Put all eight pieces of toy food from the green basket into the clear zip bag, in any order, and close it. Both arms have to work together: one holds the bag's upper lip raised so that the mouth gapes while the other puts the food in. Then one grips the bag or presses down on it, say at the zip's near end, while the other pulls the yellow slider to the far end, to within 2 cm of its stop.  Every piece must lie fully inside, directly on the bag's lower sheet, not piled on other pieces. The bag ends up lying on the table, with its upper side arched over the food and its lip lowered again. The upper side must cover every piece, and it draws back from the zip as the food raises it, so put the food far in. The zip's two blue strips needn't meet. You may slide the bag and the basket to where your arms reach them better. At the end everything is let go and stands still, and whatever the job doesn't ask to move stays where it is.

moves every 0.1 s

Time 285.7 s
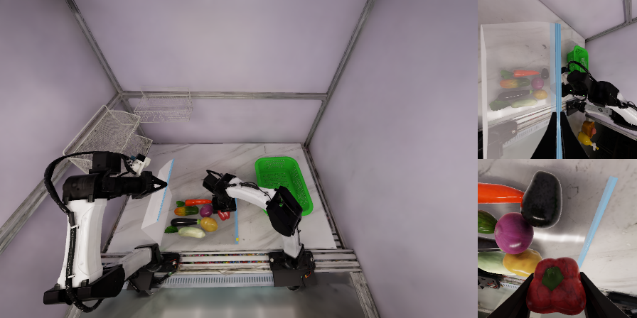C551 R483706331491599495598510519059 L433642332559569542575434502003

R485526505
R488529503
R491525500
R492521500
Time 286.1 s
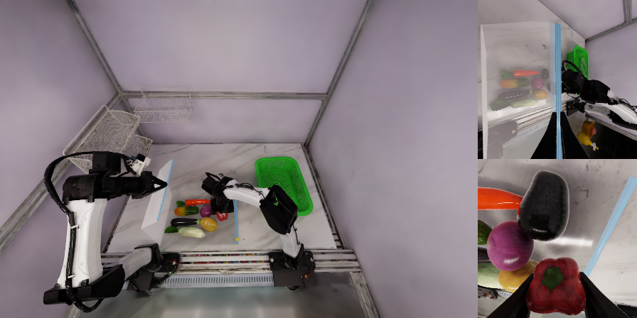C551 R481712332490599495598511518059 L433642332559569542575434502003

R494517500
R496516500
R497516500
R497516499
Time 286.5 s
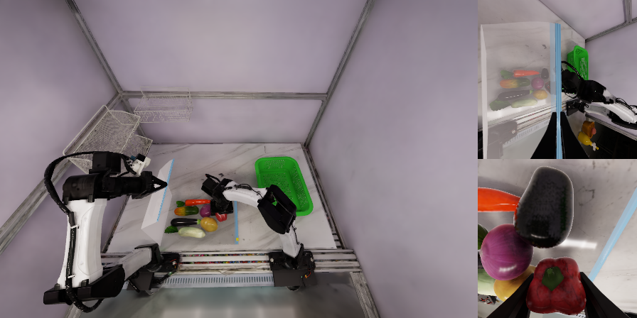C551 R480716333489599496598512518059 L433642332559569542575434502003

R498516499
R498516498
R498513498500500499514
R498510498500500499511
